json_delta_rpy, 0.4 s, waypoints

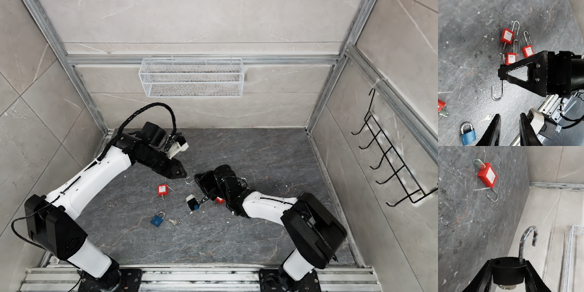R 324 15 150, 57 70 -44, 27 34 90, 32. L 300 72 229, 9 -57 -82, -56 -71 43, 23. Camera -120 -65 880, 65 0 -76, 0 -100 0

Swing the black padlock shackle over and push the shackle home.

{"right": {"position": {"x": -0.8, "y": -0.3, "z": 6.3}, "rotation": {"roll": 0.6, "pitch": -0.4, "yaw": -0.3}, "grip": 0.00}, "left": {"position": {"x": 1.4, "y": -6.0, "z": -12.3}, "rotation": {"roll": -0.4, "pitch": 1.2, "yaw": -0.6}}}
